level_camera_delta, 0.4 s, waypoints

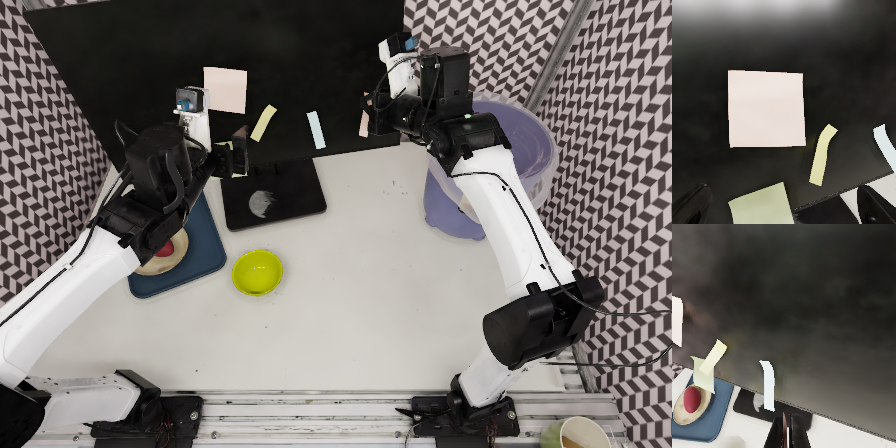R 60 472 567, -57 39 72, 82 27 51, 2. L -198 490 519, 16 16 97, 99 4 -16, 91. Camera 861, 1 84 55, 100 -1 0

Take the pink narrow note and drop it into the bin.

R597493514494515488498 L493504534496492505501
